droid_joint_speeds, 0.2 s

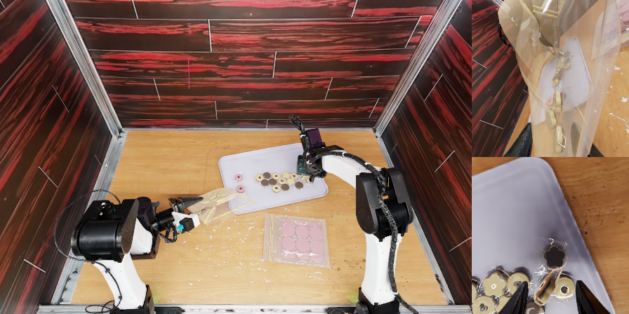R joints 13 120 87 -30 12 21, 490 -218 55, 46 -10 -88, -18 -98 1, 46. L joints 2 105 18 75 63 61, 310 164 107, 47 -88 -10, -61 -24 -76, 36. Camera -126 52 899, 63 0 -78, 0 -100 0

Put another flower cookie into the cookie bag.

[0.00, 0.00, -0.03, 0.02, 0.01, 0.01, 0.48, 0.00, 0.00, 0.00, 0.00, 0.00, 0.00, 0.64]
